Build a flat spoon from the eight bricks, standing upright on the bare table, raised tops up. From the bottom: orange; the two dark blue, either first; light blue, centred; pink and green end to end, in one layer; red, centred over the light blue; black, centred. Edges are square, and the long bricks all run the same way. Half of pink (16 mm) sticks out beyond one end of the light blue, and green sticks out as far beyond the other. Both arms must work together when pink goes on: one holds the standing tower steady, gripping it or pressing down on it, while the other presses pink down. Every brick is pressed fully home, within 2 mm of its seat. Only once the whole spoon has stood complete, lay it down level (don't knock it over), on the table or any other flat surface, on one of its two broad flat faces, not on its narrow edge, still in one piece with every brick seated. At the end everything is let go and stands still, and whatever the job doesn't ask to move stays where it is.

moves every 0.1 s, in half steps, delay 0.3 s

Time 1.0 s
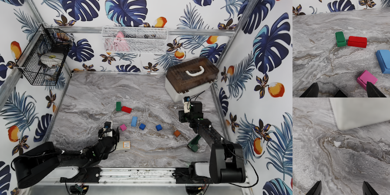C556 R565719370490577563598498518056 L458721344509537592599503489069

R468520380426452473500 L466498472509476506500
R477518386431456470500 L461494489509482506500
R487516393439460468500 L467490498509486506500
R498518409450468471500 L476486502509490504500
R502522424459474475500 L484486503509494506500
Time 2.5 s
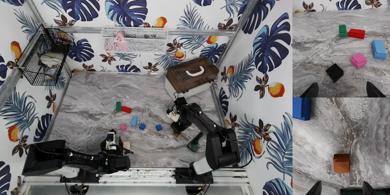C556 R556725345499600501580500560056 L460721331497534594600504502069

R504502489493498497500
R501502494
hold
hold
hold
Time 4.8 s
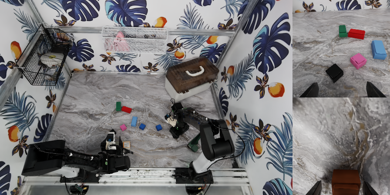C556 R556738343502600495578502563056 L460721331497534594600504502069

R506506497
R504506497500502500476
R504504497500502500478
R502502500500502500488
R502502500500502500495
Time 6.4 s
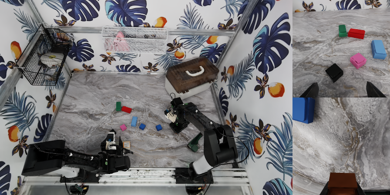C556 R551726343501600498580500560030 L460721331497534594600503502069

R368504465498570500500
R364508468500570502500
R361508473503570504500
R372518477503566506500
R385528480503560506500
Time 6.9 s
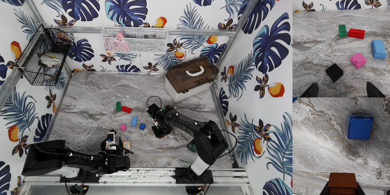C556 R526726335503600496593498538030 L460721331497534594600503502069

R416540487503548506500
R440546493503536506500
R461534499503524506500
R473526499503514506500
R483518495501508504500
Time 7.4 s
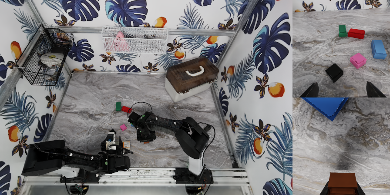C556 R506734330503600495600498508030 L460721331497534594600503502069

R486514492
R488512492
R490510492
R492508489
R492506489
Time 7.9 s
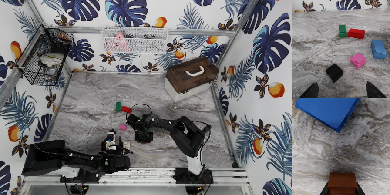C556 R503738331500600497600500501030 L460721331497534594600503502069

R492506489
R492506489
R492506489
R492506491
R492506491
R492506491
R492506491
R492506491
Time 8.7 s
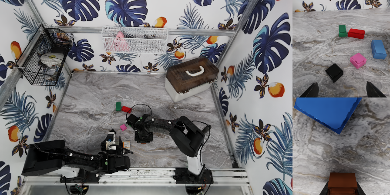C556 R503739331500600497600500499030 L460721331497534594600503502069

R492506491
R492506491
R492506491
R495506493
R495506493
R495506493
R495506493
R495506493
R495506493
R497506494
R497506494
R497506494
R497506494
R499506496
R499506496
R499506496
R499506496
R499506496
R499506496
R499506496
R499506496
R499504496500500498520
R499502496500500498521
R502486498500500498513
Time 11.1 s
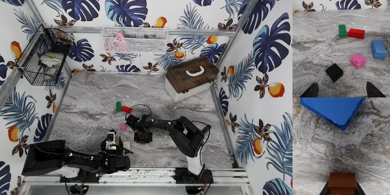C556 R502739331500600497600500500031 L460721331497534594600503502069

R502470502
R500442502500500500506
R500414502500500500506
R500400510502496502500
R503398514503492504500
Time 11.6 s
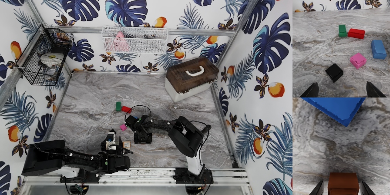C556 R502739330501600496600499500051 L460721331497534594600503502069

R509412527503470504500
R512424543502450502500
R515440562502426502500
R518456578502412500500
R521478584500400498500
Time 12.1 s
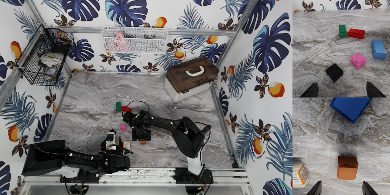C556 R500729331501600496600499507056 L460721331497534594600503502069

R523488581499394496500
R520488576501398496500
R519486570504404497500
R517492558504420499500
R519498549504434497500
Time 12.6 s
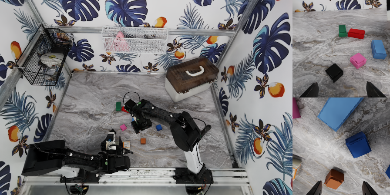C556 R500726345501600495584502554056 L460721331497534594600503502069

R517500536504454497500
R513500528504470499500
R510490523504484501500
R510486523506492501500
R512484520504496501500
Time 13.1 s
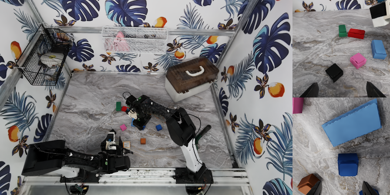C556 R501730353503600495555503583056 L460721331497534594600503502069

R511484518
R513484518
R513484516
R511484514
R506484509
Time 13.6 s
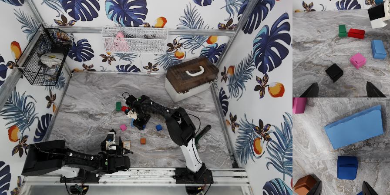C556 R500730353502600496551502586056 L460721331497534594600503502069

R501486504
R500488502
R500490500
R500490500
R498492500
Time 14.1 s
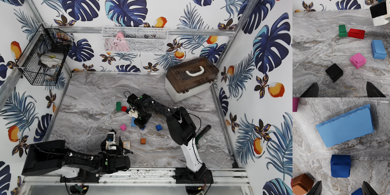C556 R502729355503600496551502586056 L460721331497534594600503502069

R498492502
R498492502
R498492502
R498494500
R500496500
hold
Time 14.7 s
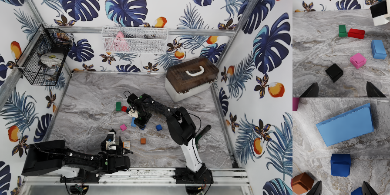C556 R502729355503600496550502586056 L460721331497534594600503502069

hold
hold
hold
R498514498
R495526497500504500500
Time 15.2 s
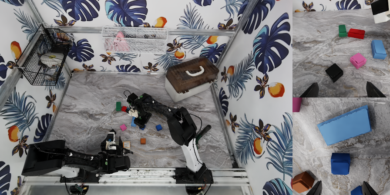C556 R502728355502600497550501586056 L460721331497535594600503502069

R495544497
R497558494500506498500
R498560498500506498500
R496558501
R498554500
R501552496495504497500
R503548495495502495500
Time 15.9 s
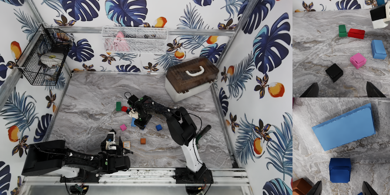C556 R502732356501600499552501586056 L460721331497535594600503502069

R503544493495502495500
R502540491495502495494
R504538491493502493494
R506538491493502493493
R506538491493502493500
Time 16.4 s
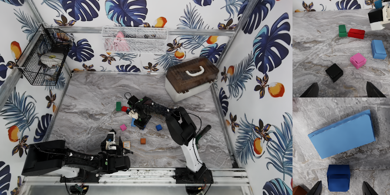C556 R501734357500600500552500585054 L460721331497535594600503502069

R504530491495502495476
R503518493497502496478
R500506498500502498488
R500504498500500500494
R500488498500500500494
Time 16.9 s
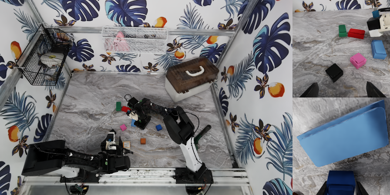C556 R502738356502600498553501585034 L460721331497535594600503502069

R500474498500500500494
R500444498500500500504
R500414498
R498402490500514502500
R500400478502528502500
R505418450500556502500
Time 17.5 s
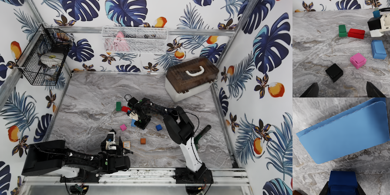C556 R502737355503600497554501584031 L460721331497535594600503502069

R504432430502578502500
R503454418502596502500
R507472413500608502500
R502486422503608504500
R496492432505604507500
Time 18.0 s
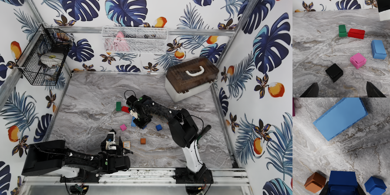C556 R503726350504600496574500567031 L460721331497535594600503502069

R486498448508588509500
R480504459508572511500
R477504476506548511500
R477502486506530511500
R479490496506516511500
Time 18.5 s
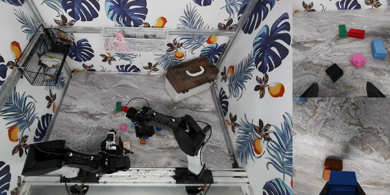C556 R505729334506600494599495515031 L460721331497535594600503502069

R484484499504508509500
R487482498504502509500
R489480498503500508500
R491482498503500508500
R491480498503498508500
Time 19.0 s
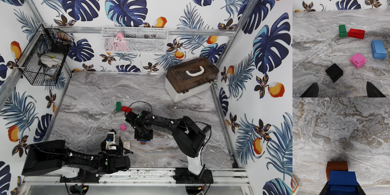C556 R504732332504600495600496498031 L460721331497535594600503502069

R493482497501498506500
R493484497
R496492499
R498496498
hold
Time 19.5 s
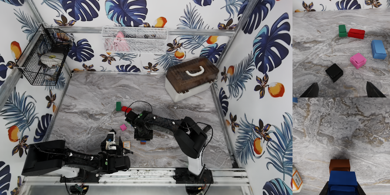C556 R503731332501600496600499498031 L460721331497535594600503502069

hold
hold
R498496502
hold
hold
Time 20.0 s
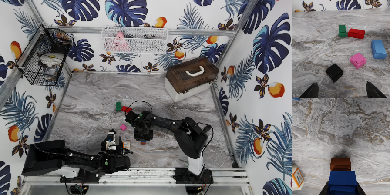C556 R503730331501600496600499498031 L460721331497535594600503502069

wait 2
R498506500502498502500
R496510499502494502500
R496512499502494502500
R498514498502494502500
R502514500
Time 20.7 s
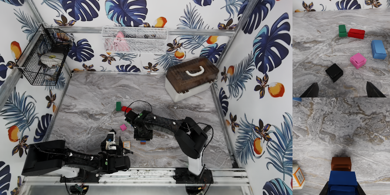C556 R502730331500600496600500498031 L460721331497535594600503502069

R504514497
R504512497
R504510497
R506510497
R504508499
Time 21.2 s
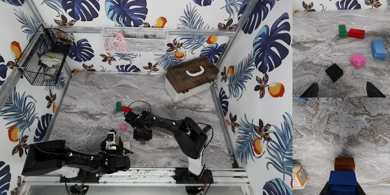C556 R501730331499600497600501500031 L460721331497535594600503502069

R502504500
hold
hold
hold
hold
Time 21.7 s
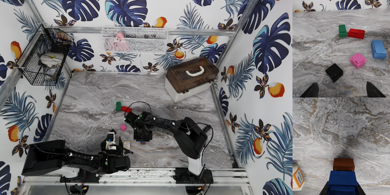C556 R502731331499600497600501501031 L460721331497535594600503502069

R505498507
R510496512
R510498512
R508498511
R505500503
R502500500
R500500500
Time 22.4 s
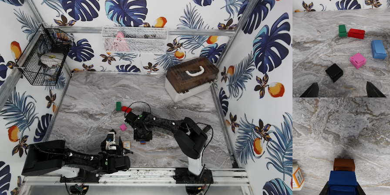C556 R502731331499600497600501503031 L460721331497535594600503502069

R500500502
hold
hold
hold
hold
R505498507
R508494513
R508496513
R506496511
R503498506
R500498502
R500498500
R500500500
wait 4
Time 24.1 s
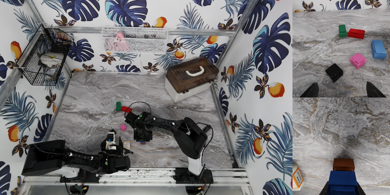C556 R502731331499600497600501502031 L460721331497535594600503502069

R506514499497502494500
R509530496494502491500
R511540494492502487500
R515550491489502486500
R517552491489500484500
R518554489487500482500
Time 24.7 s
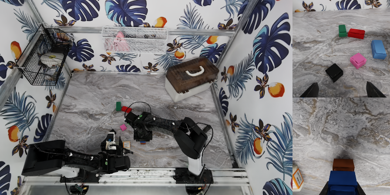C556 R502732331500600497600500501031 L460721331497535594600503502069

R518552489489500484500
R518552489489500484500
R513536492494500491500
R509520496497500496500
R506510497498500498500
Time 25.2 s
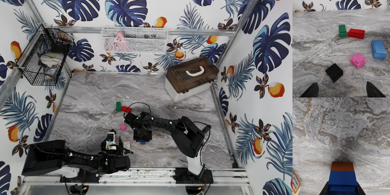C556 R502733331502600495600498501031 L460721331497535594600503502069

R504502499500500500500
R504502499
R504502499
R504502499
R504502499
R504502499
R504502499
R504502499
R504502499
R504502499
R504502499
R504502499
R504502499
R504502499
R504500497500500500520
R502498498500500500520
R502484500500500500513
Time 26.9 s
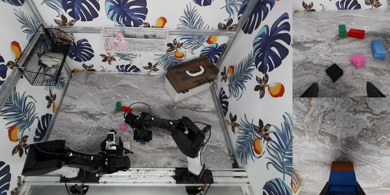C556 R502733331502600496600498501031 L460721331497535594600503502069

R495466505
R493436505502500502507
R487410508503500504507
R492406514503498506500
R506416513503496504500
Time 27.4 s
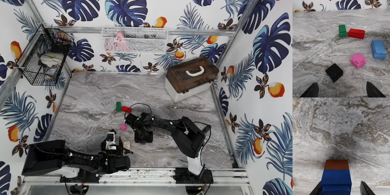C556 R504733329504600494600496501051 L460721331497535594600503502069

R538446528500484500500
R560464548500474500500
R581484575500462502500
R589496587503452504500
R588510582503446504500
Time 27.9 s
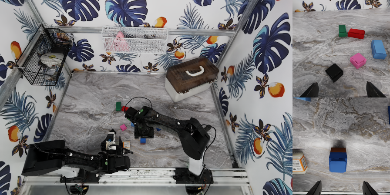C556 R505721332502600495600498504056 L460721331497535594600503502069

R577518575503444506500
R552522564505450507500
R534528555505456507500
R513528538505466507500
R501530526503476506500
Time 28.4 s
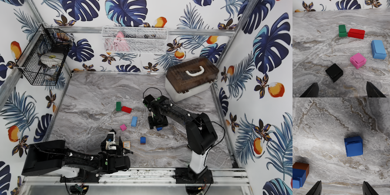C556 R525722348503600494597498523056 L460721331497535594600503502069

R493524516501484504500
R490518512500490502500
R490512510500494502500
R491510508
R491510508
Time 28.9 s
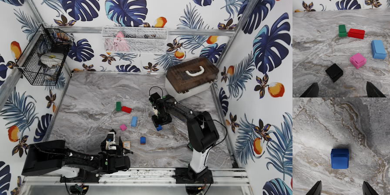C556 R529726352502600496593500537056 L460721331497535594600503502069

R493512507
R493508507
R493504505
R495498505
R494496503
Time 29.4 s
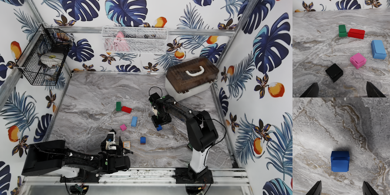C556 R529727353502600496592500538056 L460721331497535594600503502069

R496496503
R494496503
R496496503
R496498503
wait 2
R498514498500502500500
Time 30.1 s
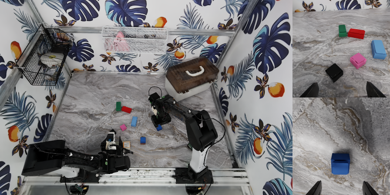C556 R528727354502600497592500539056 L460721331497535594600503502069

R497530496500504500500
R497552494
R500572490
R500566490
R497550494
R496526499
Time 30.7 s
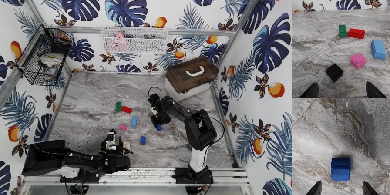C556 R528731354501600497592500539056 L460721331497535594600503502069

R498514498
R501510492500504500493
R502510487498504498493
R504510487498504498493
R504510487
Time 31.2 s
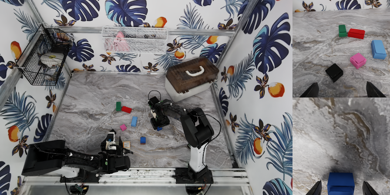C556 R528738355501600498592500539055 L460721331497535594600503502069

R502506487498504498476
R501502492498502500477
R499500496500500500488
R498500498500500500494
R500486498500500500494
